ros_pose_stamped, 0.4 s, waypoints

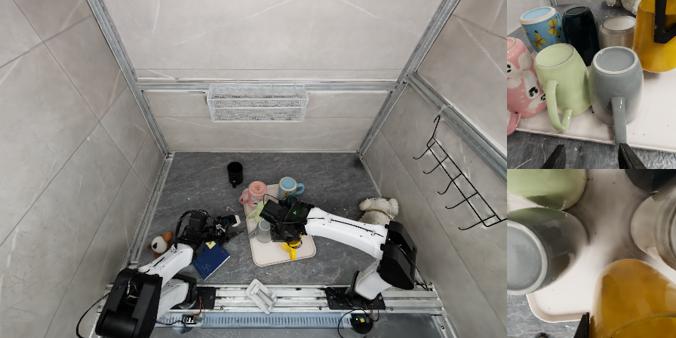R 193 -40 116, 20 7 -98, 2 -100 -6, 7. L 231 126 100, 37 -84 -40, -93 -35 -14, 42. Camera -116 68 891, 64 0 -77, 0 -100 0
right_pose: {position: {x: 0.1926, y: -0.0396, z: 0.1157}, orientation: {x: -0.994, y: -0.008, z: -0.101, w: 0.032}}
right_gripper: {position: 0.0069}
left_pose: {position: {x: 0.2313, y: 0.1260, z: 0.1004}, orientation: {x: 0.664, y: -0.510, z: 0.481, w: 0.260}}
left_gripper: {position: 0.0424}

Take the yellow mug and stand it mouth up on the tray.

right_pose: {position: {x: 0.1890, y: -0.0419, z: 0.1164}, orientation: {x: -0.994, y: 0.003, z: -0.104, w: 0.018}}
right_gripper: {position: 0.0000}
left_pose: {position: {x: 0.2076, y: 0.1253, z: 0.0709}, orientation: {x: 0.693, y: -0.508, z: 0.415, w: 0.298}}
left_gripper: {position: 0.0416}
